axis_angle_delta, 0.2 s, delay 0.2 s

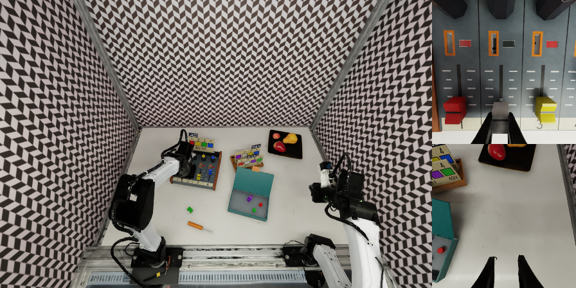R 215 -334 187, 65 0 -76, 0 -100 0, 24. L 350 208 69, 32 -6 -95, -18 -98 0, 16. Camera -123 71 879, 64 0 -77, -1 -100 0

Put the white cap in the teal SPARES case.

right position: 0.0 0.0 0.0; rotation: -0.77 -0.31 -0.56 0.1; gripper: 2.5
left position: 0.2 -0.1 1.5; rotation: -0.28 -0.96 0.04 1.2; gripper: 0.0
